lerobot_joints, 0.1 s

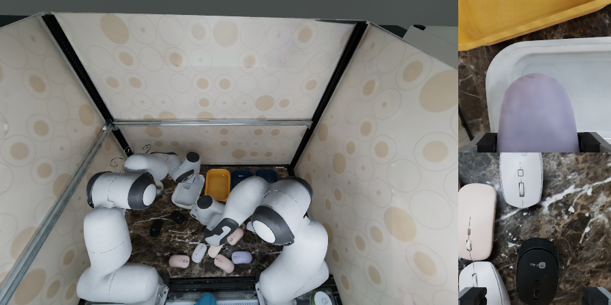R joints 17 14 29 -149 -23 160 -39, 281 26 94, 1 0 -100, 50 87 0, 72. L joints -4 29 -13 -119 38 151 105, 583 145 112, 19 16 -97, -95 30 -14, 57. Camera -91 -49 1128, 66 -4 -75, -3 -100 3
{"right_j1.pos": 16.8, "right_j2.pos": 14.5, "right_j3.pos": 28.6, "right_j4.pos": -148.9, "right_j5.pos": -22.6, "right_j6.pos": 160.5, "right_j7.pos": -39.2, "right_grip.pos": 92, "left_j1.pos": -3.6, "left_j2.pos": 28.8, "left_j3.pos": -12.5, "left_j4.pos": -119.0, "left_j5.pos": 37.9, "left_j6.pos": 150.6, "left_j7.pos": 104.7, "left_grip.pos": 73}

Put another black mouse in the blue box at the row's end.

{"right_j1.pos": 16.6, "right_j2.pos": 15.5, "right_j3.pos": 28.7, "right_j4.pos": -148.3, "right_j5.pos": -22.5, "right_j6.pos": 160.6, "right_j7.pos": -39.2, "right_grip.pos": 95, "left_j1.pos": -3.6, "left_j2.pos": 28.4, "left_j3.pos": -12.6, "left_j4.pos": -119.5, "left_j5.pos": 37.8, "left_j6.pos": 150.6, "left_j7.pos": 104.6, "left_grip.pos": 21}
